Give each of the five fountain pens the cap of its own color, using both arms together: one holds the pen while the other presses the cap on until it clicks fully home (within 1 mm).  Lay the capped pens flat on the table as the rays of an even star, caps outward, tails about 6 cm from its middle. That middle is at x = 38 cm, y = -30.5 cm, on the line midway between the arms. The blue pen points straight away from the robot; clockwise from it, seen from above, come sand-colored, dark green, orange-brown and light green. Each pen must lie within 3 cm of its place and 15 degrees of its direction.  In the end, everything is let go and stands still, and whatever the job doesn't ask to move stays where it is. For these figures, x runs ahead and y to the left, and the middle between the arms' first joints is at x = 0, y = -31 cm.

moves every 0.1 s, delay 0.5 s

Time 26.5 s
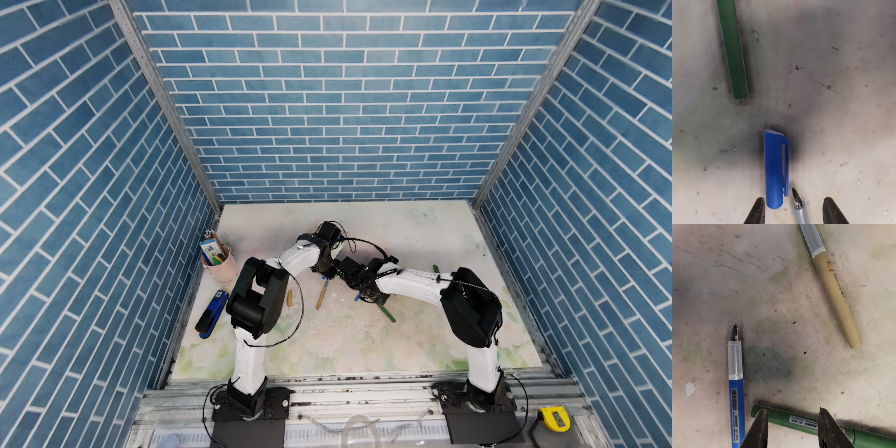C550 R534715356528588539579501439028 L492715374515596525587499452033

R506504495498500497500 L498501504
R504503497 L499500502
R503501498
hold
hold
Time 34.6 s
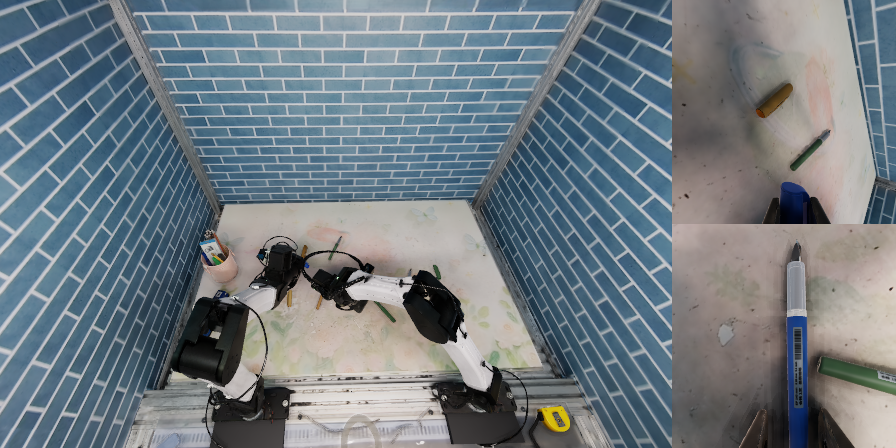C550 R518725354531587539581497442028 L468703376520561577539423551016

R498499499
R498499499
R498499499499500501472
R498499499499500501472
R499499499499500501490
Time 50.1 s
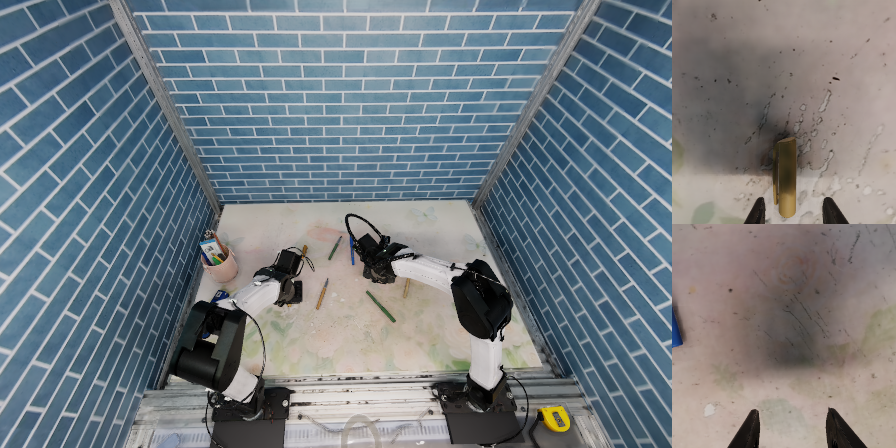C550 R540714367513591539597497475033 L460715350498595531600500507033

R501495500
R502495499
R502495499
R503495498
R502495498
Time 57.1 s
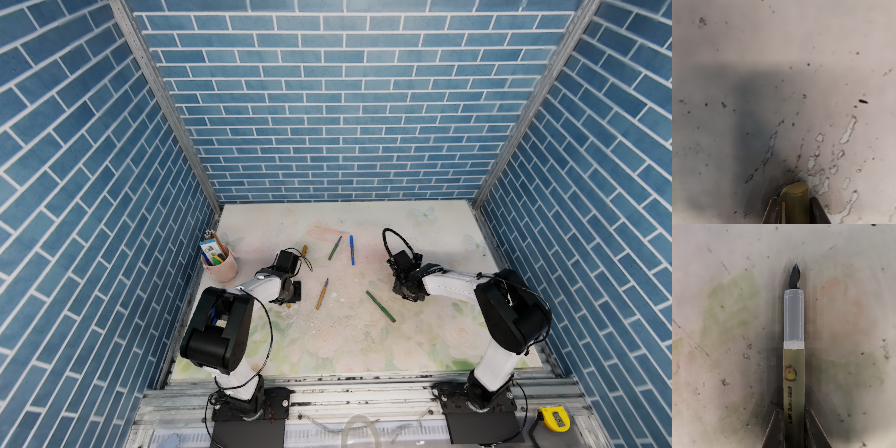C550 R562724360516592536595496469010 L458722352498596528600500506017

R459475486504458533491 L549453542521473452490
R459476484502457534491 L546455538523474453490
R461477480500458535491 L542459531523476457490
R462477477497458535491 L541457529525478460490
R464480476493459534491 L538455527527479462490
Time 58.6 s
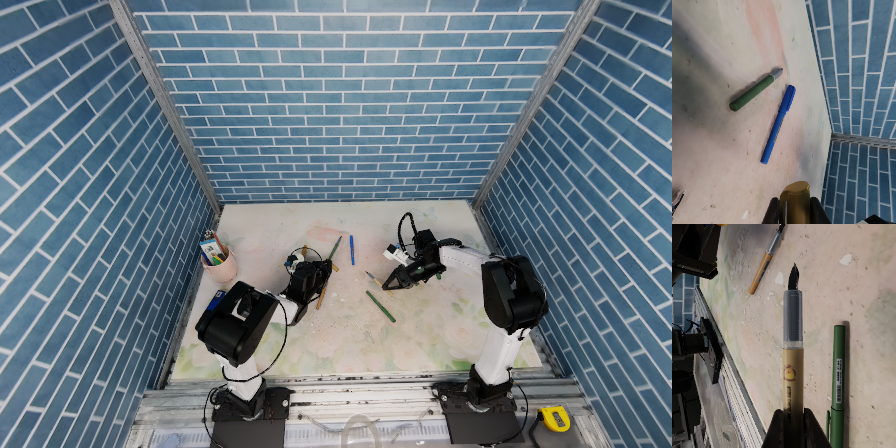C550 R538704352421556476545580540010 L496704375539533586525406525017

R492492496498497506491 L507480499507498493490
R493493495498498505491 L502484500505498494490
R493493494498498505491 L502486501505498495490
R493494495498499505491 L502487500504499495490
R493494495498499505491 L503487500504499495490
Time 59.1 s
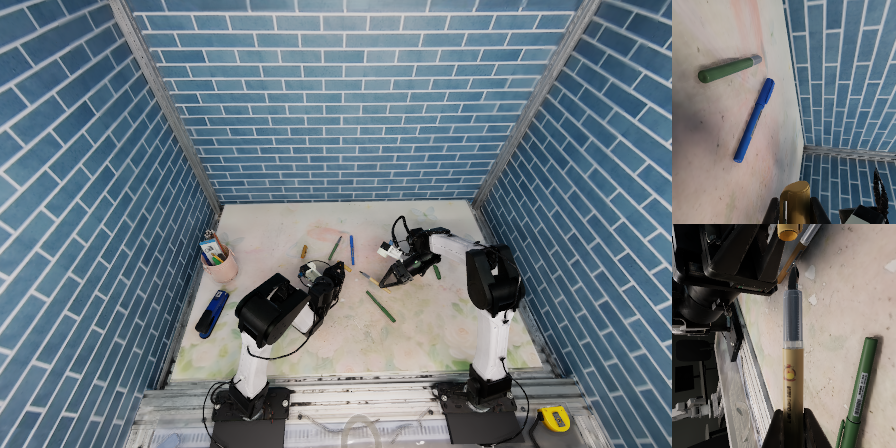C550 R536702353420549466534585541010 L505704373535520592514402516017

R494495496499499504491 L503489500504500496490
R496497498 L503492500503500497490
R498498499 L501495500
hold
hold
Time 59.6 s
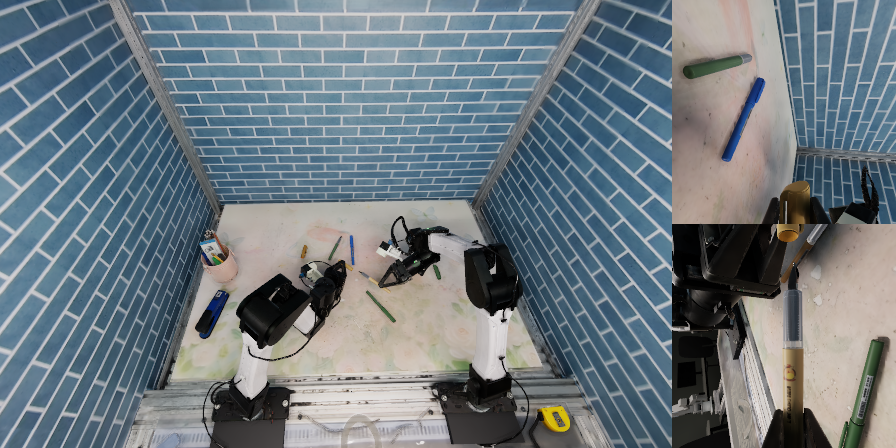C550 R535701352419547464531586541010 L505703374533517593512402514017

hold
hold
hold
hold
L500502499
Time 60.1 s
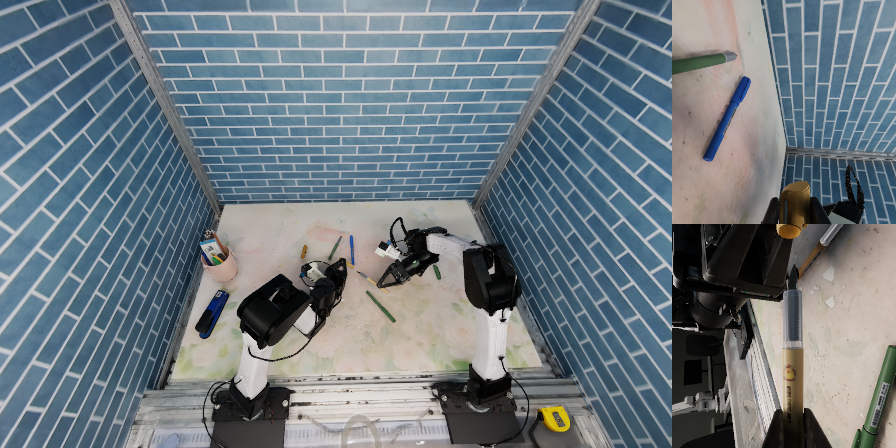C550 R534700351418544463529587540010 L506700374533513593508401511017

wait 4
L502503498
L504504496499502500490
L504504497
L502502498
hold
hold
hold
L504501496
L508500493500503500490
L511501491
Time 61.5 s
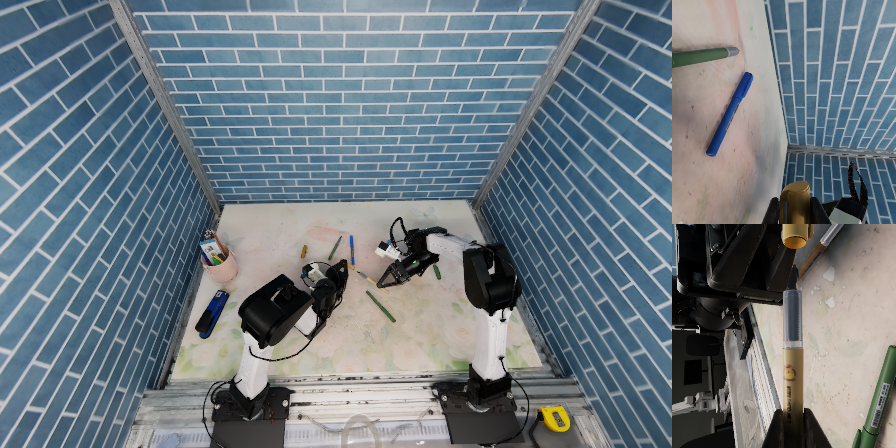C550 R534700351418544463529587540010 L507701373534514593509401511017

L510501492
L512501489
L517501485
L518501484
L518500485499501500490
L521500485499505500490
L524500485499508499490
R497495506503501504491 L532499481499514499490
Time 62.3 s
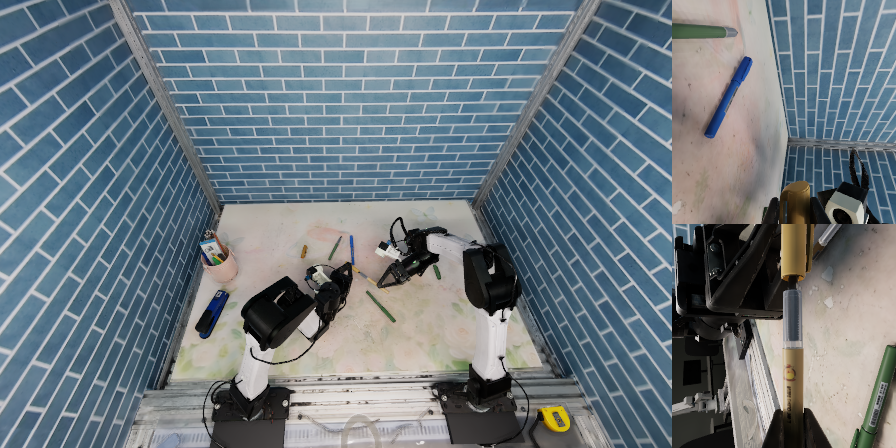C550 R534701351418545463529587540010 L512701369536514592509401511017

R493490510505501508491 L534499479499517499490
R491489511506501508491 L536498478499519499490
R490487512507501509491 L541498473499522498490
R490487512507501509491 L540498474499521498490
R490487512507501509491 L539498475499521498490
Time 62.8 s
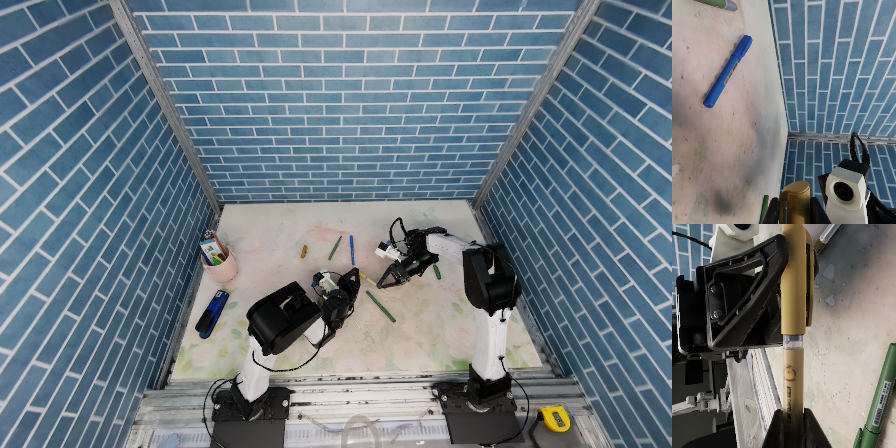C550 R534701351418544463530587539010 L517701365537514592509401511017

R490487512507501509491 L538498476499520499490
R490487512507501509491 L538498476499520499490
R490487512507501509491 L538498476499520499490
R490487512507501509491 L538498476499520499490
R490487512507501509491 L538498476499520499490
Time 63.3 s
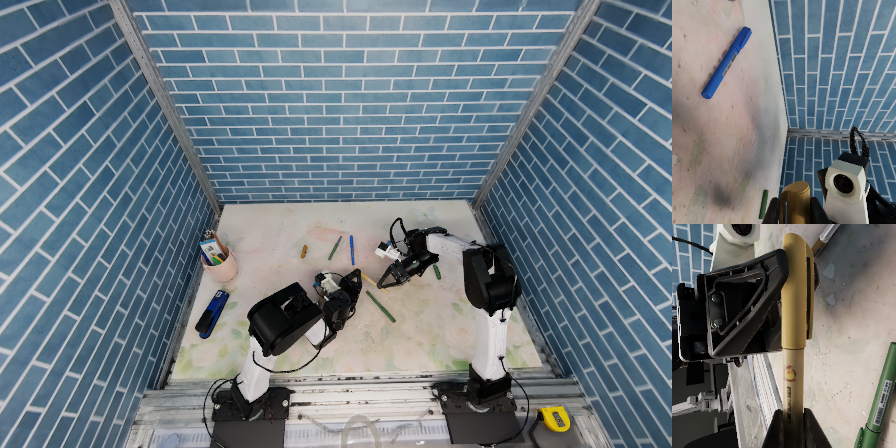C550 R534700351418544463530587539010 L518701364538514592509401511017

R490487512507501509491 L538498476499520499490
R495493507504500504491 L520499488500510500490
R500499501501500500491 L502499500500500500490
R501501501 L499499503500499501490
R502502500501500499491 L495500505500498501490
R502502501 L496500505500498501525
R502502501 L497500504500498501525
R502502500 L499500502500499501521
R502502500 L499500502
R502502499 L499500503
R502501499 L499500503
R502501499 L499500502
R501501498 L496501498499501502500
L493502494498503502500
R499501506502504499491 L489507491495507506500
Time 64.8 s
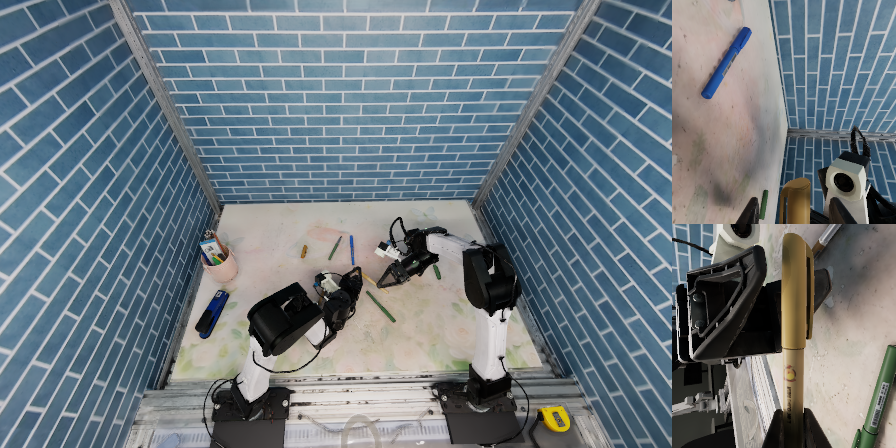C550 R534701351418545463530587540010 L518701364538514592509401511041

R498502516506508498491 L485510490492510510500
R498500524509515496491 L484509493489514513500
R497494530512521495491 L485511494486518516500
R499491534513528493491 L485514496485521518500
R501491539513533491491 L485518495483522520500
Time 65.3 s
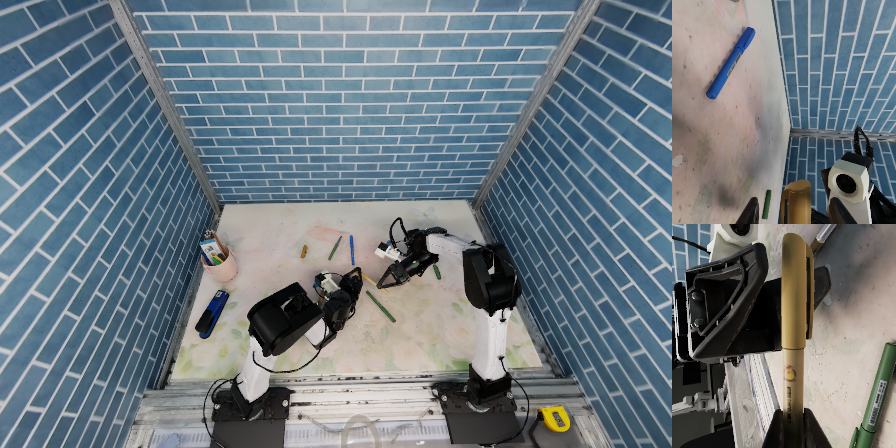C550 R534702351419546463531586540010 L517704363538518591512402514041

R505495541512541488491 L487517496484523521500
R506497542511547485491 L490512498486523521500
R509501539509552482491 L490508500488524521500
R513501539508555480491 L489508500489524522500
R518504536506556478491 L487508500490524523500
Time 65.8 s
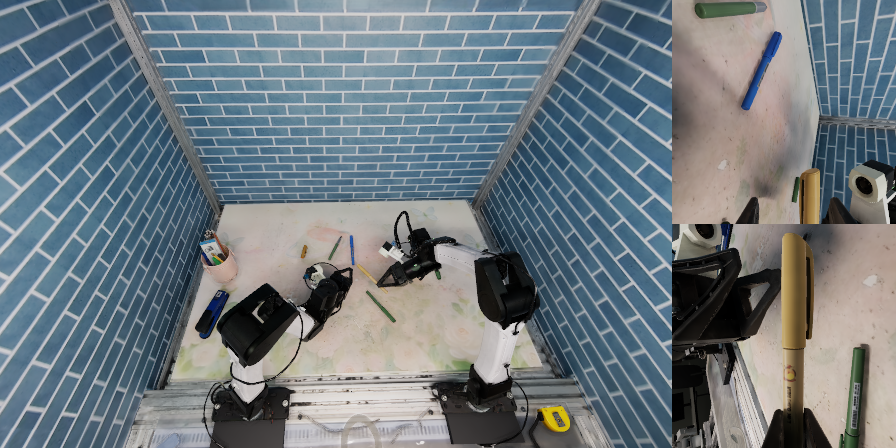C550 R535703355418556487548579538010 L508706365546538580530408526041

R522506532503557476491 L486507500491524523500
R524507527500557474491 L485509501491525525500
R525506522498556473491 L483514502491526526500
R524505521496555473491 L481518503492527529495
R526510516492555472491 L479519504493527530495
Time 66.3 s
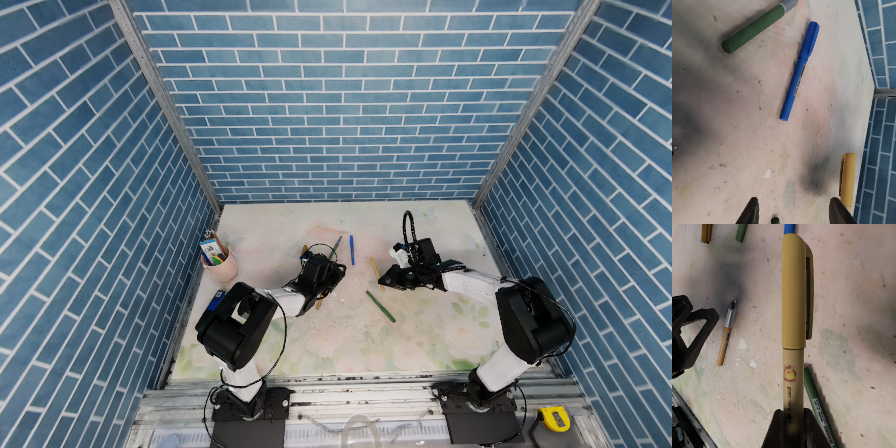C550 R537708360441576528580559509010 L502707370551560562557423529041

R526511511489553473491 L479516507496528531493
R524510507487551475491 L478513511499529532500
R521508506487546478491 L478511515502528532495
R518507504487543480491 L477511518504527532500
R514509505489536484491 L479511520507526531495
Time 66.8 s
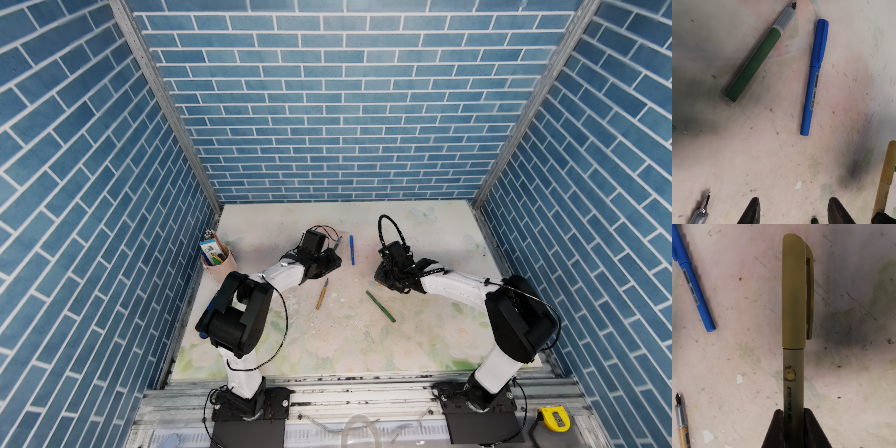C550 R538712366491590543586529457010 L497707378544578545583445513037

R512510506491531487491 L480511522509524529500
R511513506494524491491 L483513519508520523500
R509516509497518493491 L487513518508516518500
R509517507499512495491 L491514510504510511500
R506518507500507497491 L494515505502505506500
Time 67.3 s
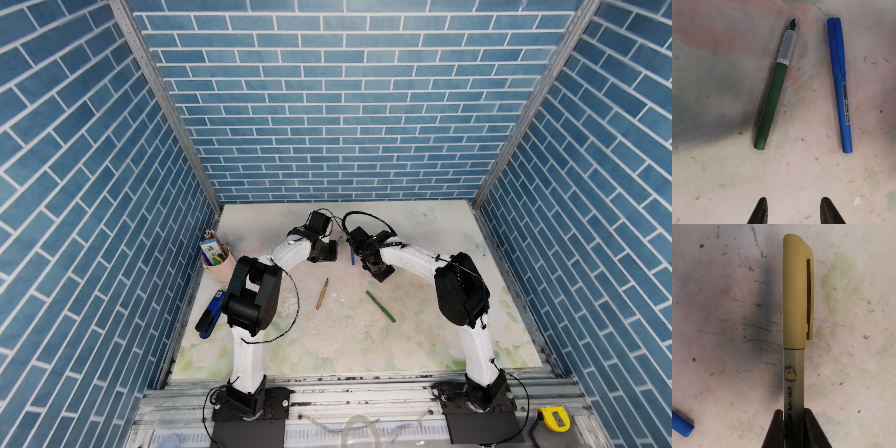C550 R536715375528593523555504417010 L493708388528589537596477482029

R506516503500505497491 L496508504501502503500
R506513502500503497491 L497505503
R505511502500503497491 L497504502
R505510502501503497491 L497504502
R505509502501503497491 L498504502
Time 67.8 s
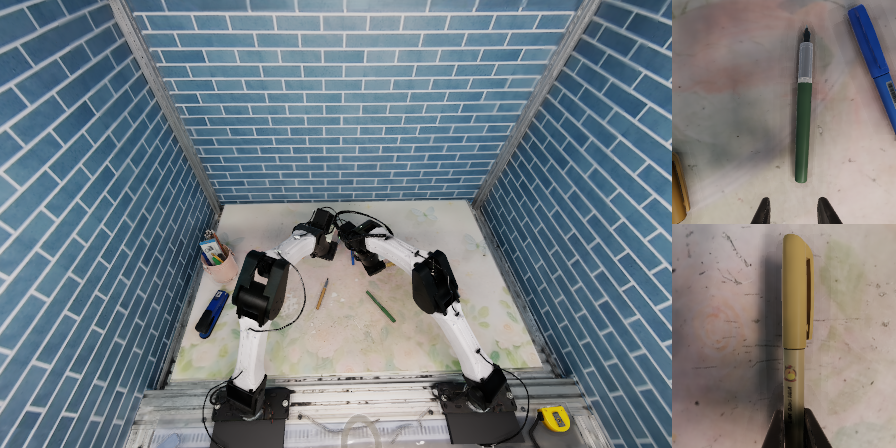C550 R535720379535593513539498408010 L490714392517591538593498464027

R506509502501503497491 L498503502
R506509502500503497491 L498503501
R506509501500502497491 L498501501
R506508501500502497491 L498500501
R504504502
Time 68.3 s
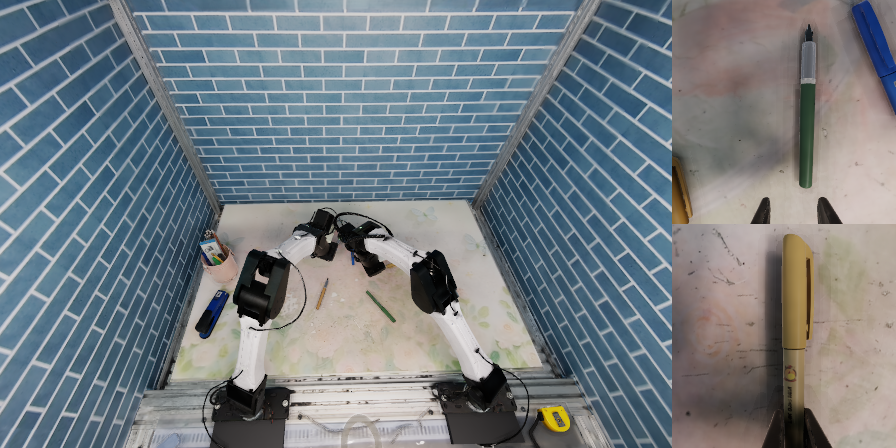C550 R535722379535593513538498408010 L490714393516591539593500463027

R503501502
R502500502
hold
hold
hold
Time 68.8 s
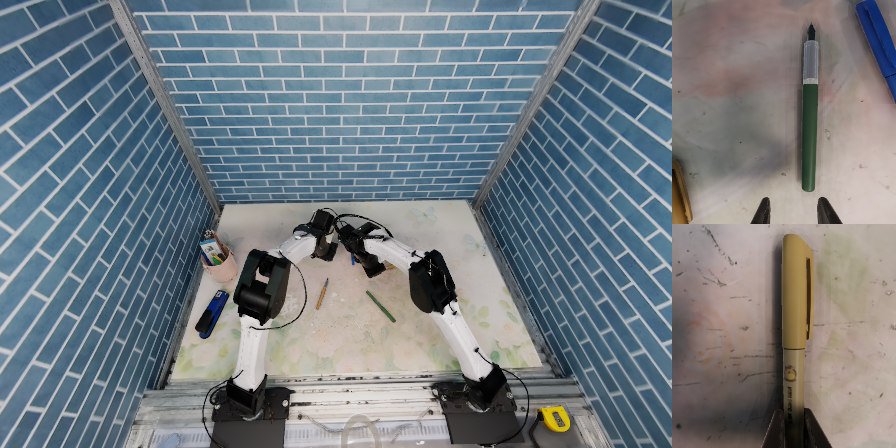C550 R536724379537592512537497407010 L489715393516591539593500463027

hold
hold
hold
R500499499500500500540
R500499499500500500540
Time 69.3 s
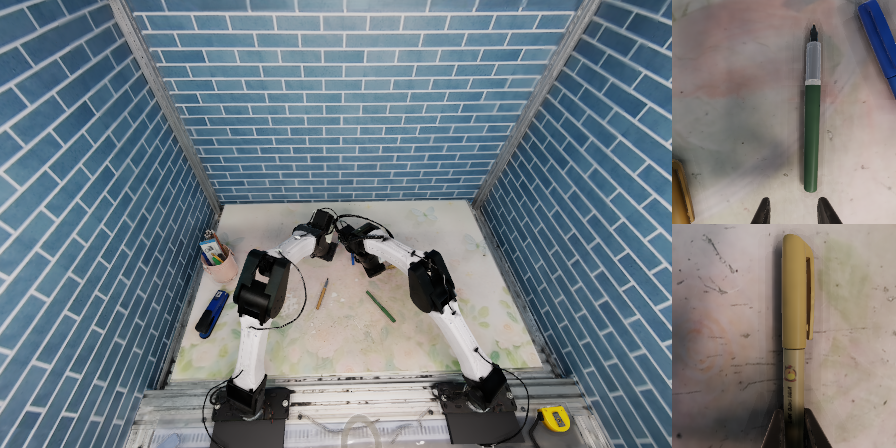C550 R537724380538592513536498407010 L489715394516591539593500463027

R500499499500500500531
hold
hold
hold
hold
hold
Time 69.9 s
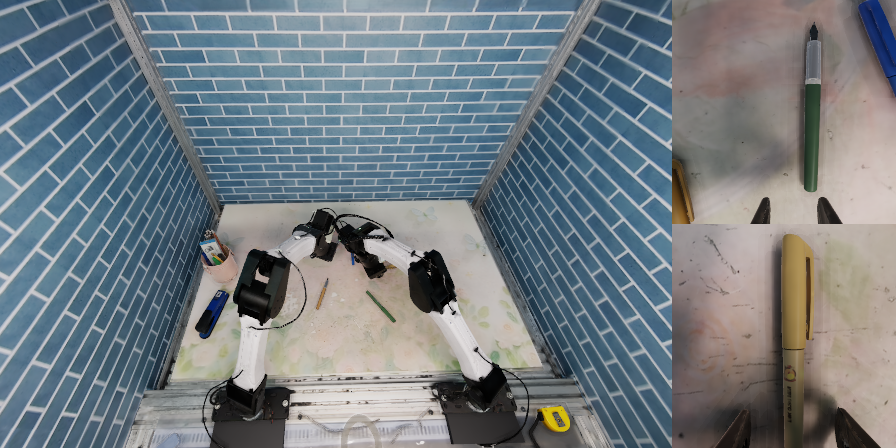C550 R537724380538592513536498407049 L489715393516591539593500463027

R500492499500498500500 L501498500
R501484499499497500500 L501498500
R503475504501491501500 L502498500
R503466510503486503500 L503497501
R512461514506476505500 L504497501
R519458519508469507500 L506497502
R531463517507462506500 L508497503
R534468520507458506500 L509497504
